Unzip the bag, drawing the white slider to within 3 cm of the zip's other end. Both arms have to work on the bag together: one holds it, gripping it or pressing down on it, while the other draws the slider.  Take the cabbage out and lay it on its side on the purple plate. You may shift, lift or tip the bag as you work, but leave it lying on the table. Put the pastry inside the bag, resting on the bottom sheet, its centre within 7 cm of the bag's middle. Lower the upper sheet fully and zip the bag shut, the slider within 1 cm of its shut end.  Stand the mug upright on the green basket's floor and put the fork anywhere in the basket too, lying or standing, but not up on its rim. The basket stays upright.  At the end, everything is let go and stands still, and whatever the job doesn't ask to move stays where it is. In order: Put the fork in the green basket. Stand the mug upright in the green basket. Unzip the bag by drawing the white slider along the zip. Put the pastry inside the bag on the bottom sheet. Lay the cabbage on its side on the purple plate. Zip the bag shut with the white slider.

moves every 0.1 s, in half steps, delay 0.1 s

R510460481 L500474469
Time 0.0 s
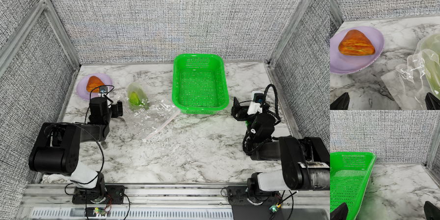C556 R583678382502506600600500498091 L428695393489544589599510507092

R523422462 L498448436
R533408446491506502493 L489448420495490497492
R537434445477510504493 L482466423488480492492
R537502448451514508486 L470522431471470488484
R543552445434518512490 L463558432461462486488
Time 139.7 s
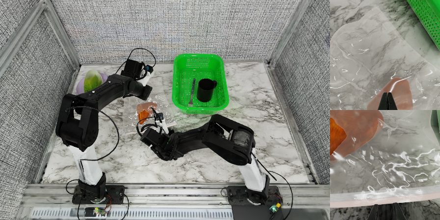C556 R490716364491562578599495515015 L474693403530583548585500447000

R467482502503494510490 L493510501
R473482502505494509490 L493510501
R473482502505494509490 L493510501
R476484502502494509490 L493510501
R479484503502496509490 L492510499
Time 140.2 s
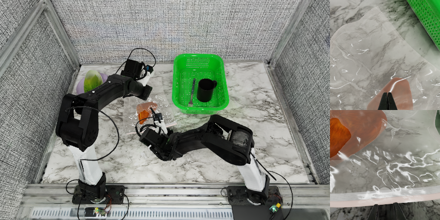C556 R489716364490561578598495517015 L474693403530583548585500447000

R480484501502496509490 L492510499
R481484503502498509490 L492510499
R484484503502498509490 L492510499
R487484503504500507490 L492510499
R491486505504500507490 L490510501
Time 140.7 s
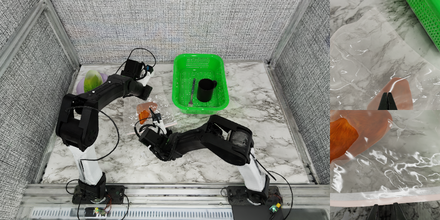C556 R488716364488561578598496519015 L474693403530583548585499447000

R494486505502502506490 L490510501
R494486505502502506490 L490510501
R497486505504502505490 L490510501
R497486505504504505490 L490510501
R497486505504504505490 L490510501
R497488505504504505490 L490508501
R498488504502504506490 L490510501
R500488506504504505490 L490510501
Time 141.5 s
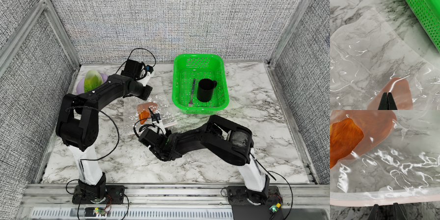C556 R487716364486562578598497520015 L475693403531583547585499447000

R500488506504504505490 L490510501
R500488506504504505490 L490510501
R500488506504504505490 L489510502
R500490506 L490508501
R500490506 L490510501
R500490506 L490510501
R500490506 L489510502
R501490504 L490510501
R501490504 L490510501
R501490504 L490510501
R501492504 L489510502
R501492504 L489508502
R501492504 L489508502
R501492504 L490510501
R491492502 L490510501
R479492500 L490510501
R462492496 L490510501
R447494493501500502490 L490510501
R438494492 L490510501
R438494492 L490510501
R437496491 L490510501
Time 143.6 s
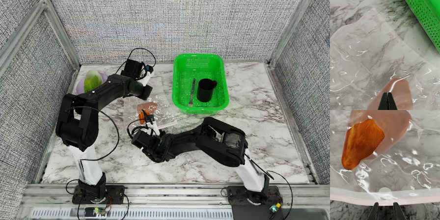C556 R478715362486562577598497520015 L475692403531582548585499447000

R438496492 L490510501
R438496492 L490510501
R441498493 L490512501
R441498493502498499490 L490512501
R444500493 L490512501
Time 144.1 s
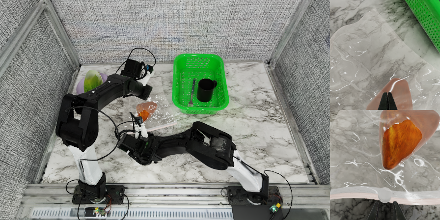C556 R465715359484561578598500519015 L475692403531582548585499447000

R448502492502496493490 L489514499
R457504492501496492490 L489514499
R466506495499496490490 L489514499
R483508499501496489490 L489514499498496504500
R489510499501496489490 L489516499498496504500
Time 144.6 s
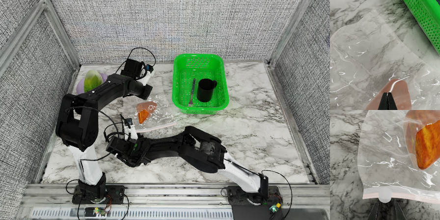C556 R455714357482560578598503520015 L475692404531582548585499447000

R492512499500496487490 L487516498498496504500
R489514499501498486490 L487516498497496505500
R490516501501498486490 L487518498498496507500
R493516501500498484490 L487518498498496507500
R493518498500496484490 L487518498497496505500
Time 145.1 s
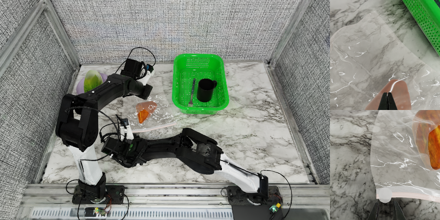C556 R451713357482560578598504519014 L475691404531582548585499447000

R497516497500496484490 L489518496497498505500
R500516494500494484490 L489518496
R503516495500494484490 L490518495
R503516495500494484490 L492518497
R503518495500494484490 L492518497
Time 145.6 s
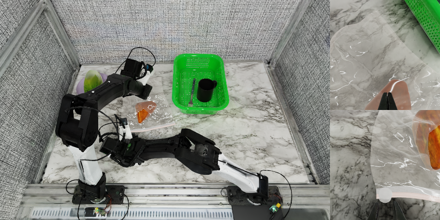C556 R450713357483560579598504518014 L474692404530582549585500447000

R503518495500494484490 L492518497
R505516493500492484490 L492518497
R506516495498492486490 L493518495
R506512495500494487490 L493516495
R503510495499494490490 L496514495
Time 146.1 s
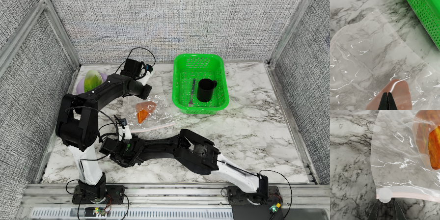C556 R451714357484560578598500519014 L474692404529582549585500448000

R500506497500496494490 L496514495
L497512497
L497512497
L497512497
L499512496
L497512497
L497512497
L499512496
L499512496
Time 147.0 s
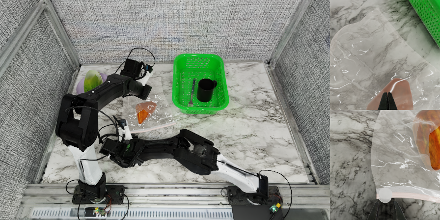C556 R451715357485560578598499520014 L473692404529583548586500448000

L499512496
L499512496
R500506497499498498505 L499512496
R500510497 L499512496
R502512499499498498518 L499512496
R502514499498500501517 L500512497
R508494488497506505511 L500484500
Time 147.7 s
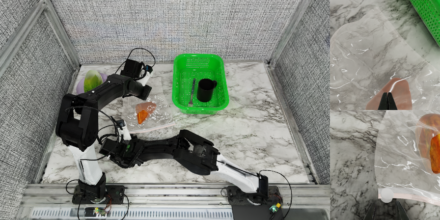C556 R448714356482558579596494527031 L473693403529583548585500448000

R524480485492512507500 L500458500
R564456485490516506521 L493436495501500502514
R595432482490518506521 L489412491503500500508
R615424483489518509538 L480400488511500498540
R612432489491520511528 L468388490519498497534
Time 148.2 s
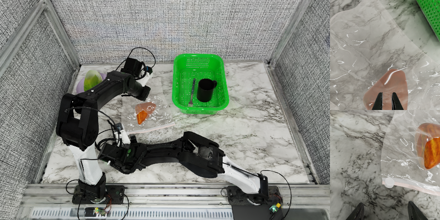C556 R452706350480558579595492530058 L472693399527588539585497448017

R603462491489520509514 L468378493526500494520
R591492493487520506500 L471376509532498491500
R572516499487520503500 L476376518538500489537
R555526503487518503500 L484380524538502489537
R548528507487518503500 L487384525541502489519
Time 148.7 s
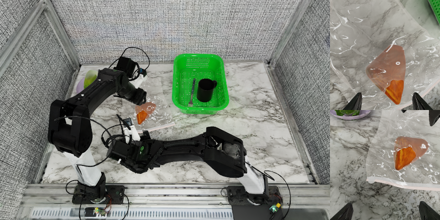C556 R462693347478556580595495529079 L465687389524592531586495449080

R548530507487518503500 L491388529541502489500
R545526506485518505500 L495390534541502489500
R545526506485518505500 L496392538541502489500
R538522504487518506500 L497394539542500488500
R527514503488514508500 L497392539543500489500
